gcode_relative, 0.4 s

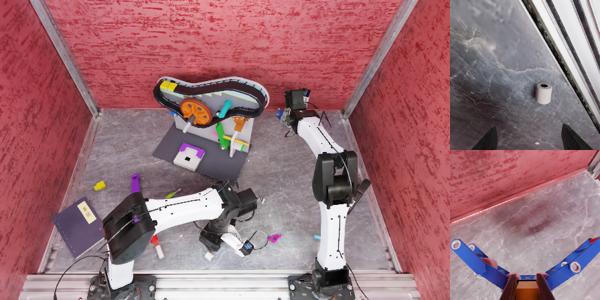R 595 -294 133, 64 -29 -71, -40 -92 1, 18. L 126 23 83, -17 9 -98, -82 54 19, 60. Camera -132 21 962, 57 -3 -82, -1 -100 3

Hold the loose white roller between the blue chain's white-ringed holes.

T1 G91 G1 X0.0 Y0.0 Z0.0 A0.0 B0.0 C0.0 S0.0
T2 G91 G1 X-0.3 Y1.0 Z-2.3 A0.0 B0.1 C0.0 S60.9
